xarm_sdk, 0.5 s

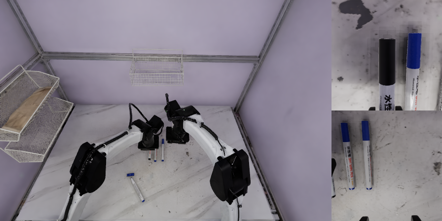R 388 -113 144, 16 9 -98, 0 -100 -9, 36. L 416 10 40, 22 -5 -97, -2 -100 4, 12. Camera -43 -49 823, 68 -3 -73, -1 -100 2
right.set_servo_cartesian([387.8, -112.9, 143.9, -174.6, -9.1, -1.1])
right.set_gripper_position(327)
left.set_servo_cartesian([416.3, 10.4, 39.9, 177.4, -13.0, -0.4])
left.set_gripper_position(107)

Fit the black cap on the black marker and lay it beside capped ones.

right.set_servo_cartesian([380.5, -122.9, 123.7, -178.0, -4.3, -1.0])
right.set_gripper_position(332)
left.set_servo_cartesian([421.5, 17.0, 18.2, 180.5, -14.5, 0.0])
left.set_gripper_position(0)
